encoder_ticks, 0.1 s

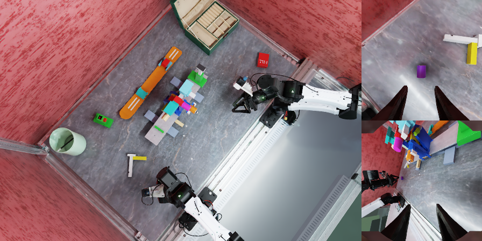R joints 28 25 20 -28 -27 40, 160 -138 137, 45 73 -51, 24 -65 -72, 47. L joints -5 50 28 -48 -23 -48, 186 350 68, 36 36 -86, 72 -69 2, 49. Camera 149 255 1323, 13 -16 -98, -77 -64 0
2362,2338,2270,1730,1743,2509,47,1988,2616,2369,1507,1792,1497,49

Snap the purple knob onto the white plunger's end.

2362,2338,2270,1730,1743,2509,47,1990,2623,2356,1520,1801,1505,50
